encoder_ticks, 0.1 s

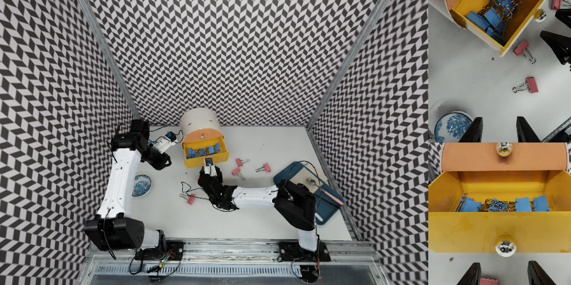R joints 65 115 70 17 49 20, 333 104 143, 93 21 -32, 22 -98 1, 46. L joints 4 82 92 -81 17 41, 295 278 257, 32 -27 -91, -64 -77 1, 32. Camera -103 64 880, 63 1 -78, 1 -100 -1
2790,3353,2849,2244,2609,2279,46,2095,2975,3090,1129,2244,2514,32

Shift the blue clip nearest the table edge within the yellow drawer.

2799,3346,2836,2247,2621,2285,46,2085,3004,3105,1132,2254,2545,32
